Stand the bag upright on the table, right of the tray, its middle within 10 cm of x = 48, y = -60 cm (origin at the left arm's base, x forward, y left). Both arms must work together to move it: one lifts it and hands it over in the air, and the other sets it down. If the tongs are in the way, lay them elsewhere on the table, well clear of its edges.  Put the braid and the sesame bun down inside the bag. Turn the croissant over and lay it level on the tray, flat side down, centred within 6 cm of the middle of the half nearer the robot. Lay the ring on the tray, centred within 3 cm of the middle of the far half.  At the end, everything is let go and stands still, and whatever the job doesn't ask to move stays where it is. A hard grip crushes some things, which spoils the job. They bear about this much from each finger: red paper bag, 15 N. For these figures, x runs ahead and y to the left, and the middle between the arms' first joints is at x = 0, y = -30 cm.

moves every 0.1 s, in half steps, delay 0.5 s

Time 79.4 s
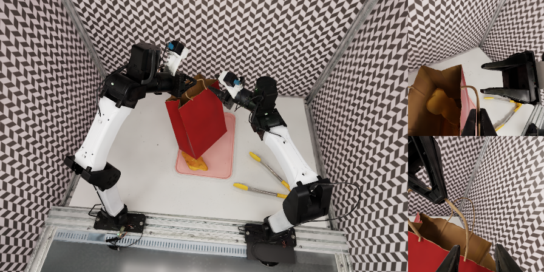C560 R504638384417500556552460576040 L490632378574546550566466433003

R500504500 L498494498
R500504500 L498494498
R500504500 L498494498
R500504500 L498496498
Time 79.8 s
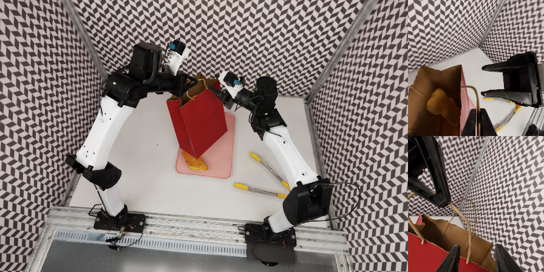C560 R504638384417500556552460576040 L491632379574546549566466433003

R500504500
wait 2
R484506505
R471508508
R463510515
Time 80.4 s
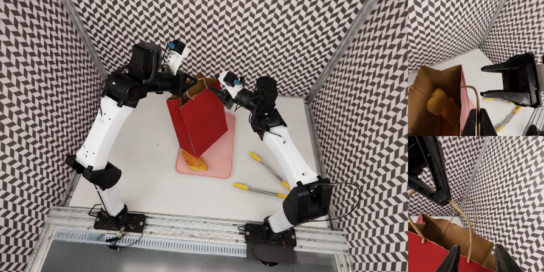C560 R504638384417500556552460576040 L491632379574545550566467432003

R460510521
R466506527
R478498524
R482492520506504502500
R481490518506504502500
R480488520506502502500 L500496496
R480488522506502502500 L500496498
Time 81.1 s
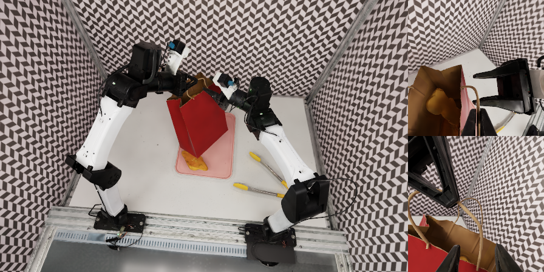C560 R499641384416502555550462578040 L491632379574545550566467432003

R482488522506502502500 L500496498
R485490517506502502500 L498496498
R487490513506502502500 L498496498
R491488509506502502500 L498496498
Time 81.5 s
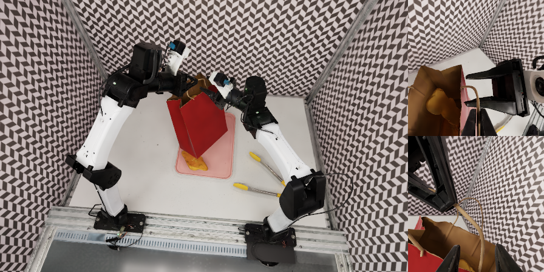C560 R497642386417503555550462578040 L491632379574546549566466433003

R491488509506502502500 L500496498
R493486509506502502500 L500496498
R493488509506502502500 L500496498
R493488507506500502466 L498496498
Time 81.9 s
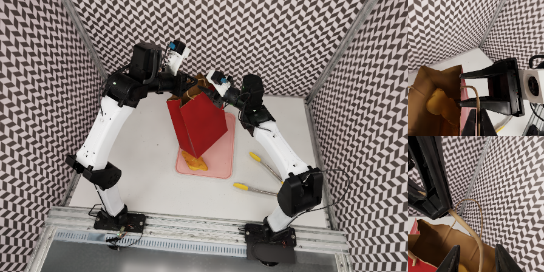C560 R495642388417503555550462577040 L491632379574546549566466433003

R496492504504500502466 L498496498
R498494502502500502483 L498496498
L500496498
L500496498
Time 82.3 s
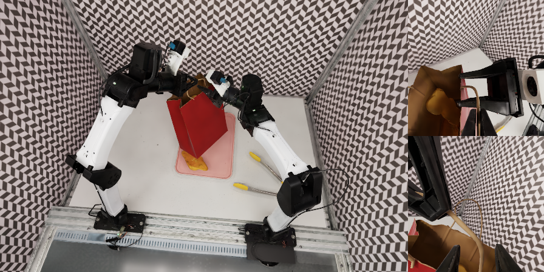C560 R495642388417502556551462577040 L491632379574546549566466433003

hold
hold
hold
R500506500
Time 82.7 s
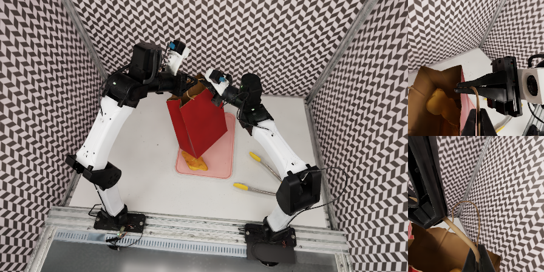C560 R494641389417501556551460576004 L491632379574546550566466433003

R500506500
R500506500
R500506500
R500506500
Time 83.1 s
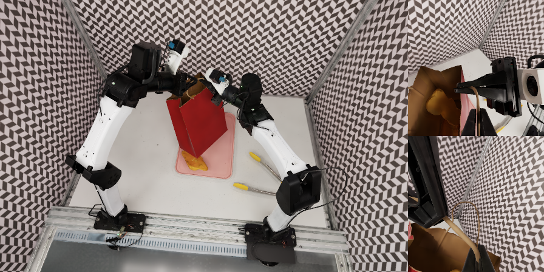C560 R494640389417500556551460576004 L491631378574545550566467432003

R500506502
R500506502
R500504502
R500504502
R500504502
R500504502
R500504502 L502504500498500500537
R502504502 L502502500498500500537
L500504502498500502521
R504490496 L500510502
R504486496506500500500 L502518504
R504486496 L502524506494498504500
R504486496 L481512491494498504500
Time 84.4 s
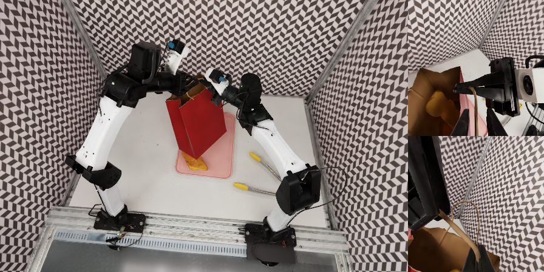C560 R494641389417501556551461577004 L491631378574545550565466432028

R502486494 L460498475494498504500
R528486500506506500500 L446504452495488506540
R553486506508512499500 L438512433495478506540
R555486506506514500500 L445508438497476506536
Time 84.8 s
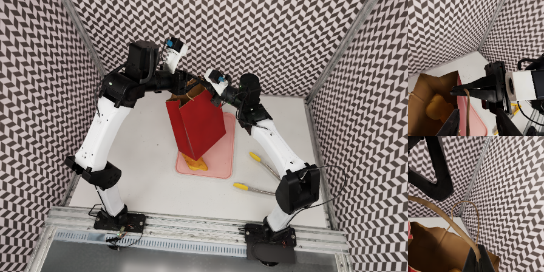C560 R494642389417502556551462577003 L491629378575543550565467432039

R571488508506518500500 L466510457500470504515
R577490510506520500500 L484528477500466506508
R588496515506522500500 L489562485493462511500
R596494518506524500500 L487564489493458511500
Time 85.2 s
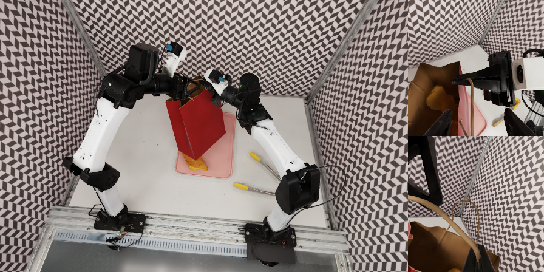C560 R494642390417502556552462577003 L487634374572550548568465435067

R594492518508524499500 L483554491497454508500
R590490517508524497500 L481544490500454506500
R591490515508524497500 L481542491500454504500
R591488515508524497500 L481546493500452504500
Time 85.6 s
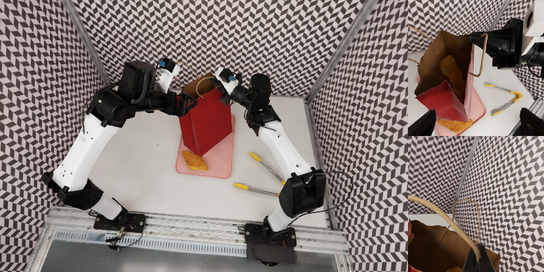C560 R505641392422502563558461572003 L484639364565556552575466443092

R591492515508524497500 L484550495500452506500
R592494517508524497500 L485554493500454506500
R592496517508524497500 L486556495500454506500
R590496517508524497500 L484558495498454506500
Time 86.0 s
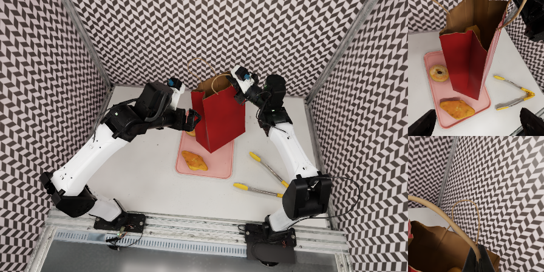C560 R520642396431502572566460564003 L485653359551565556585470457092

R592496517508524497500 L488562497498454506500
R590498519508524497500 L490572497497456510500
R588502519508524497500 L492580497495458512500
R588510523506526498500 L492586497495458514500
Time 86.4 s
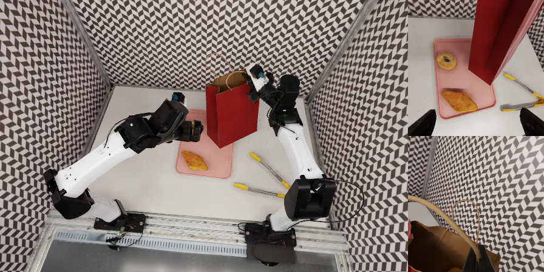C560 R534642399440502580572459555003 L486664354538570560593473473092

R588518527506526498500 L490586495495458514500
R587522529504526498500 L488582495495460514500
R589532535502528498500 L487584493495460516500
R593538537502530498500 L489584493495460516500
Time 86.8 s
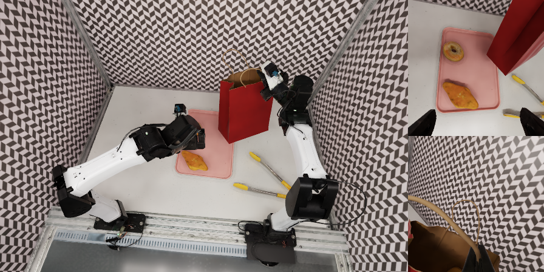C560 R547642402449501586578458547003 L487672352527573563596475488092

R587536535502528498500 L487580493495464516500
R581534532502526498500 L487582491495464518500
R571528528504524498500 L487582491497464518500
R560524523504520498500 L487576491497466518500
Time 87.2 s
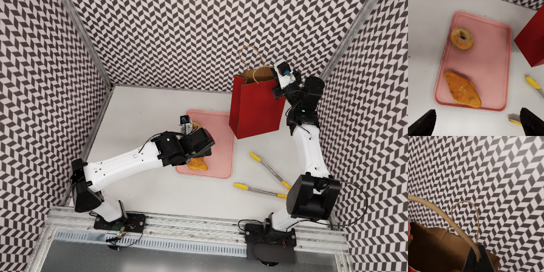C560 R562641404461499592583456534003 L489688349512579561598480506092

R541518517504516498500 L489572491497468518500
R527514512504510498500 L488558495499470516500
R517512509502506498500 L490548497501472514500
R513512509 L490538497501476512500
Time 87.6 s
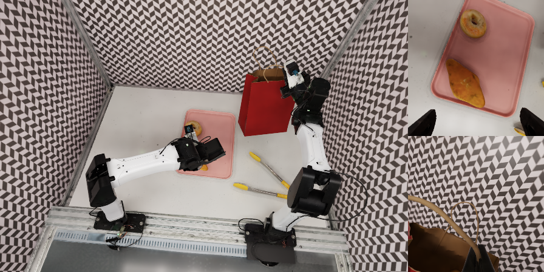C560 R574646409473499596586455524003 L492701347500583556596485522092

R513514509 L486522497501484512500
R513514509 L486516497501486512500
R511514507 L486516495501488512500
R508508503 L486518495499490514500
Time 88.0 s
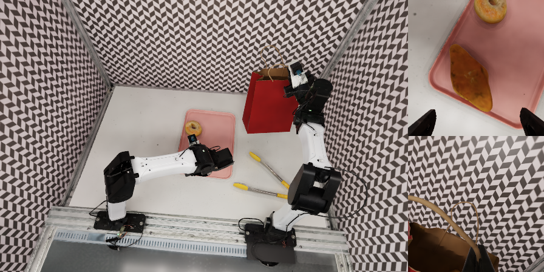C560 R578647410479498598587455518003 L493713345488585552594492534092

R504504500 L483520493499492514500
L481518493497492514500
L483516493497492514500
L485516493497492514500
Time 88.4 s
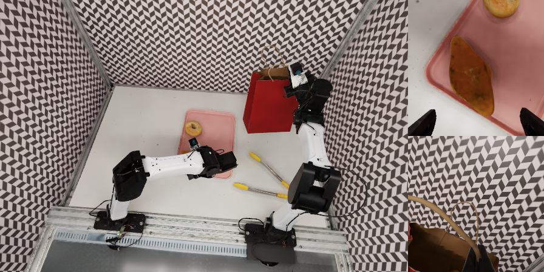C560 R579648411479498598587454518003 L494719345482585549590494543092

L483514493497494514500
L479508494499496514500
L478502496499496512500
L480500496499498512500
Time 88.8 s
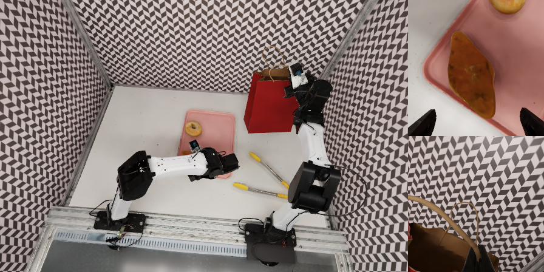C560 R580648411481498598587454516003 L495723344479585548588495547092

L480498498499498514500
L478498498499500514500
L480498498501500512500
L484500499501500510500
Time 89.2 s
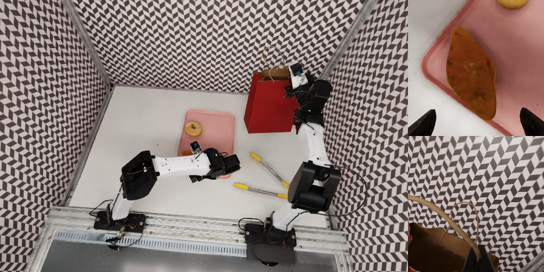C560 R580649411481498598587454516003 L495725344478586547587496549092

L488500501502500506500
L492500503
L496498504
hold
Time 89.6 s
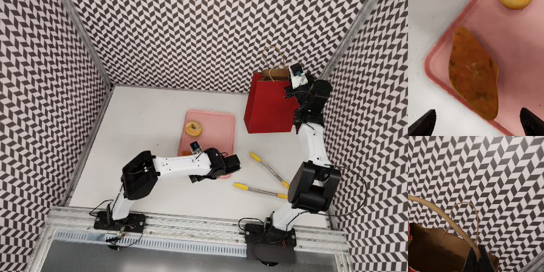C560 R580649411481498598587454517003 L495725343476586546587498550092

hold
hold
hold
hold
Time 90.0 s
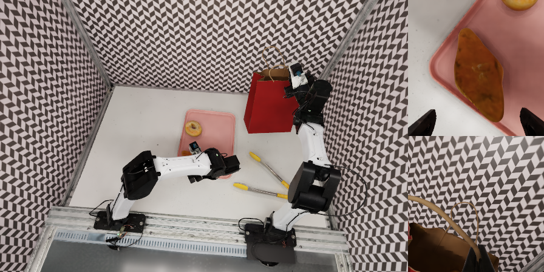C560 R580649411481498598587454517003 L493725343473585545587501550092

hold
hold
hold
hold
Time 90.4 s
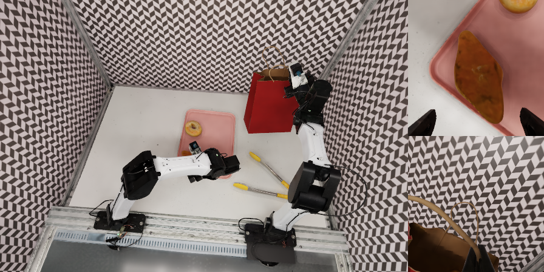C560 R580649411481498598587454517003 L493724343473584546587501550092

R500516500 L499518508
R498534498 L495538514
R498546498500500498500 L492556525
R498546500 L497562532
R498530496508500495500 L497564538
R497522492510500495500 L499564538
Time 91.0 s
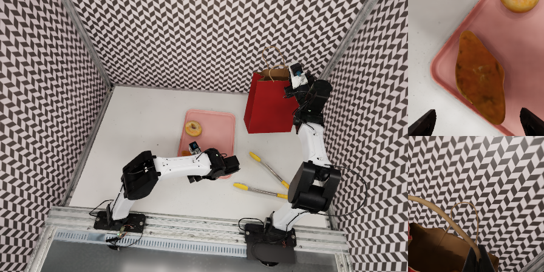C560 R580649411481498598587454517003 L492725343472584546587501550092

R498516472508500495500 L502544528
R500506454508500495500 L508524519
R503514436 L509510513
R506516429 L507506509
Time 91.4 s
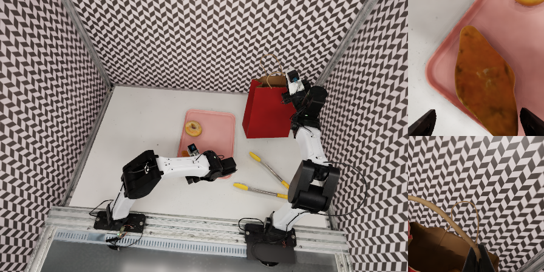C560 R580658411481502598588455518003 L490732345472584546587502550092

R505522433 L503506510
R503524438 L501506508
R501526442 L501506508498500502460
R501528444 L500504506498500502460
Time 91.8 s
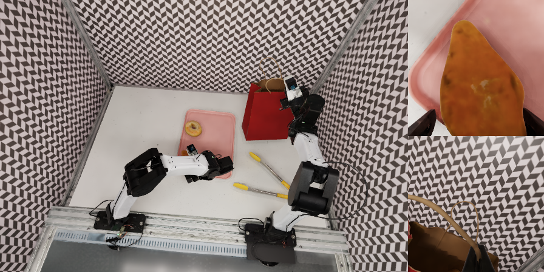C560 R579661406481498598587453516003 L490738348473584546587501550092

R499522464 L500502504498500500460
R499516482 L502498502500500500465
R498512496 L502498502500500498465
R498512498 L504496500500500498465
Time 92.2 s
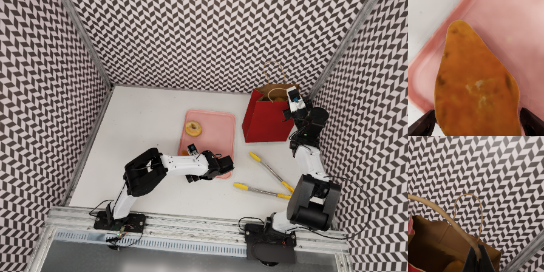C560 R580662395481496598587452515003 L490739348474585546587500549083

R498512498494500500538 L504470500
R498512498494500500538 L504442500500500494490
R498510498496498502522 L506414500503502482490
R498508498 L504396496504506470490
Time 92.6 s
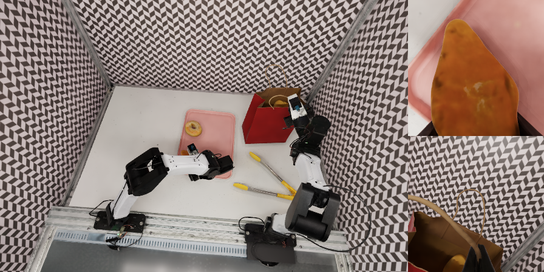C560 R581664389481496598586452515003 L490739349473584546587501549065

R504506472 L505396494507508457490
R510504447 L507414491508510449490
R512502423 L513440491506512447490
R509494415 L521454492506514445490
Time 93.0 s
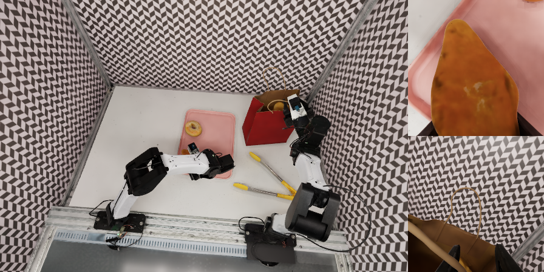C560 R581665389481497598586452515041 L491737349473584546587501549065

R501496438 L530462496504512454490
R499502438496494502500 L534454497506512451490
R499508434494494504500 L538450499508512447490
R499512442495494506500 L530456496506512455490
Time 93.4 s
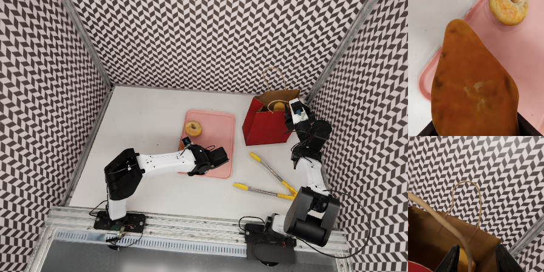C560 R583667384483498599587453514042 L490723349489586551587483546065

R474512454485490515500 L530446498508512449490
R449518466472484528500 L536440497509514443490
R435524469461482537500 L534436495511516437490
R429522470457482542500 L536426497513516433490
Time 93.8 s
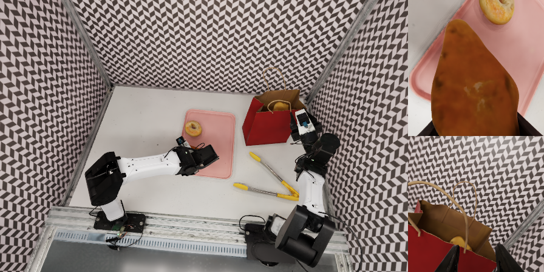C560 R585665372484497599586451513042 L490719349507585552584467542065

R425518472455482544500 L542420499514518431490
R427522470453484544500 L544418498514518429490
R427524468454484546500 L546416496514520429490
R427522468454484546500 L546412494516520426490
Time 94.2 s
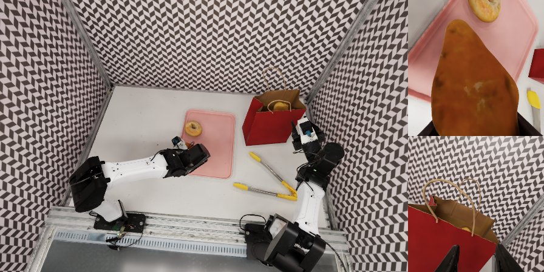C560 R583666363482501598588456517042 L490716348524581554578451538065

R427520466453486544500 L546406492518520426490
R427516466453486544500 L544400492518520424490
R427512466453486544500 L542394493518520424490
R429510468455486544500 L538388493518520422490
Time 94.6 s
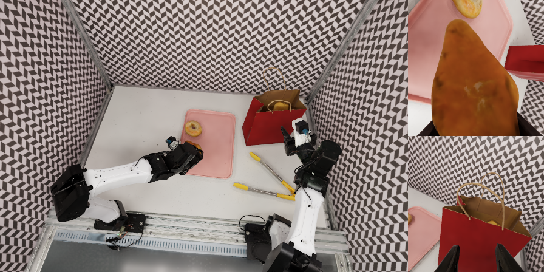C560 R572667358473515595592476530042 L491710348545570555565432534065

R429510472455486542500 L535386489520520420490
R428508474455486542500 L533382485522520420490
R426506478455486542500 L531378483522520420490
R426502482457486544500 L529374484524522420490
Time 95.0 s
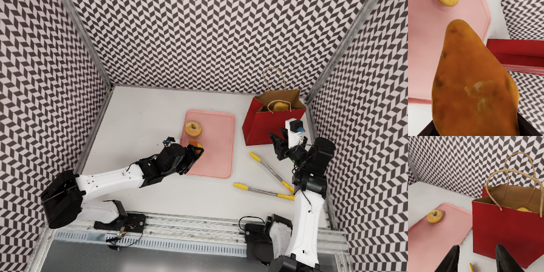C560 R562670353461528588592502540042 L493705348564554555547416528065

R429504488455488544500 L525378484524522422490
R429502492457488544500 L520386480522522424490
R429496496459486541540 L514388477522520430490
R430492500459486541540 L508390473523518436490
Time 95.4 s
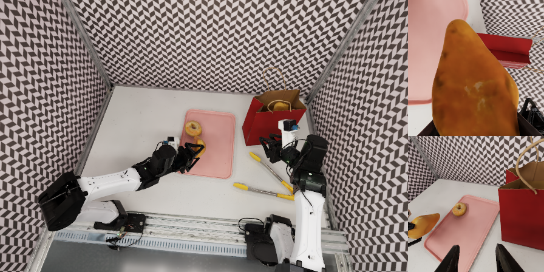C560 R553672349452536580587523543042 L495700349576536554528407524065

R428486502461486543533 L502402474520516450490
R426484506461486543512 L498416474517514462490
R427484510463486543507 L496432474516512473490
R427480516465486543500 L496446474512512479490
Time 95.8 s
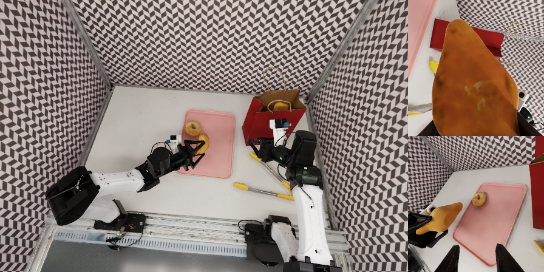C560 R541676347438543566577551539051 L499692350585509552499402519065

R427476518467486543500 L496454474512510481490
R427472520469484543500 L498458476511510483490
R427472520470484545500 L496462478511508485490
R431472520471486542500 L499466484509506489490
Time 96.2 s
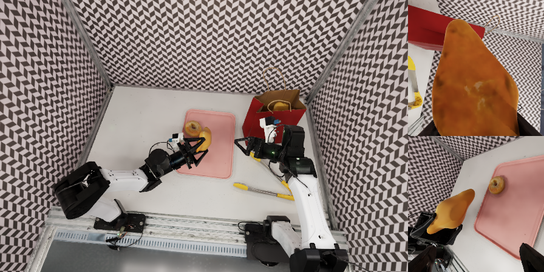C560 R532679347427544552563572528093 L500685350586493550484403515065

R445470515481488534500 L497474488507504491490
R453476510484488529500 L497480492505502494490
R456482508484488525500 L498486494
R458490505484488523500 L500494498
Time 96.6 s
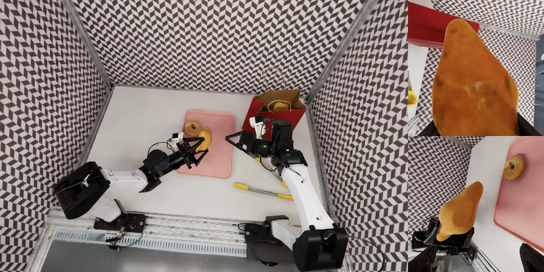C560 R522681349417539539547587513093 L500683349587488548480403514065

R462494505486488521500
R468494503489490517500
R470492502491490515500 L500504502
R470492502491490515500 L500504502
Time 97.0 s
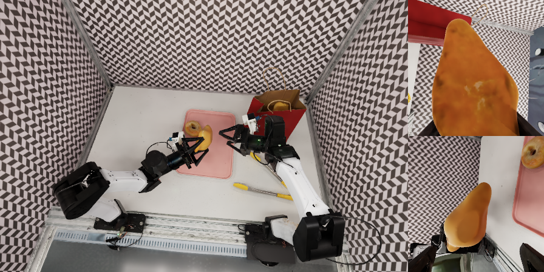C560 R515679352410530532533594504093 L500679347588483545476404511065

R470494502491490515500 L500504502
R472496502491492513500 L500504502
R478496500495492510500 L500504502
R482494499499492508500 L500504502
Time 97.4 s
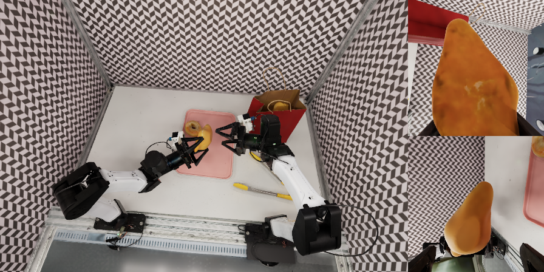C560 R511679353407525528525597497093 L499679347587482545475404510065

R486494497500494506500
R488498497502494504500
R488498497502494504500
R488498497502494502500
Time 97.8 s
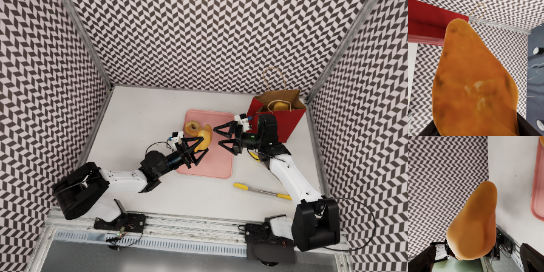C560 R509679353406522526521597492093 L499679347587482545475404510064

R490498497502494502500
R494500498
R496498500
hold
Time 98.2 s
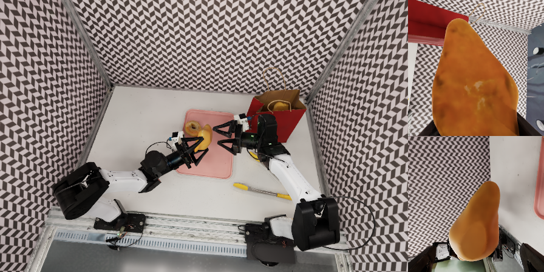C560 R508678353405520525519598491093 L499679347587482545475404510064

hold
hold
hold
R484502505
